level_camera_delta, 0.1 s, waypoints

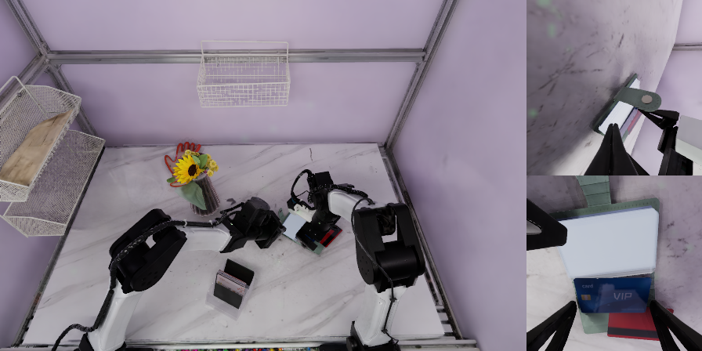R 155 860 461, -11 99 10, 65 0 76, 92. L 57 857 477, 65 65 39, 52 -76 39, 0. Camera 882, 0 78 63, 100 0 0

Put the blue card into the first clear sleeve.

R501503498499500500499 L497507497498499502501
